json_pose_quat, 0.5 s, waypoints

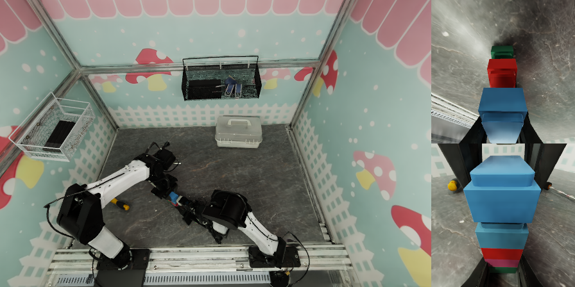R 220 102 18, 52 82 -24, 84 -54 0, 31. L 235 125 99, -12 -21 -97, 82 -57 2, 31. Camera -100 -79 898, 62 0 -79, -1 -100 -1
{"right": {"position": [0.220, 0.102, 0.018], "rotation": [0.295, -0.691, -0.379, -0.540], "gripper": 0.031}, "left": {"position": [0.235, 0.125, 0.099], "rotation": [0.065, 0.879, 0.461, -0.102], "gripper": 0.031}}

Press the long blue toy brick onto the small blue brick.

{"right": {"position": [0.220, 0.102, 0.019], "rotation": [0.295, -0.692, -0.378, -0.540], "gripper": 0.000}, "left": {"position": [0.234, 0.124, 0.088], "rotation": [0.064, 0.880, 0.460, -0.101], "gripper": 0.000}}
